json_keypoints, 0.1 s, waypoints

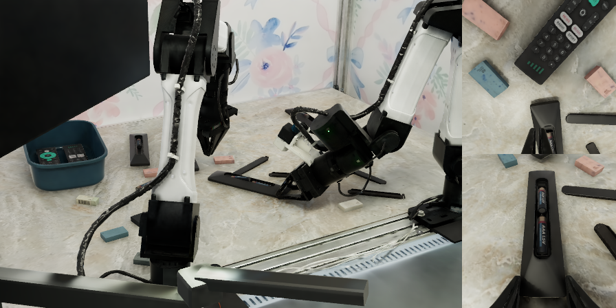R 208 -44 16, 66 43 -62, 55 -84 0, 43. L 350 63 72, 16 0 -99, 42 -90 7, 0. Camera -829 658 639, 80 -44 -40, -48 -88 1
{"right": {"points": [129.1, -95.8, 90.1, 190.6, -17.5, 16.1, 225.3, -70.3, 16.0]}, "left": {"points": [331.0, 63.9, 190.6, 354.0, 54.4, 72.7, 345.5, 72.5, 71.3]}}

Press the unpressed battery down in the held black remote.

{"right": {"points": [130.3, -96.6, 89.3, 194.4, -23.2, 14.5, 223.2, -67.0, 14.5]}, "left": {"points": [300.2, 29.3, 180.4, 314.8, 20.3, 61.2, 305.2, 37.8, 60.4]}}
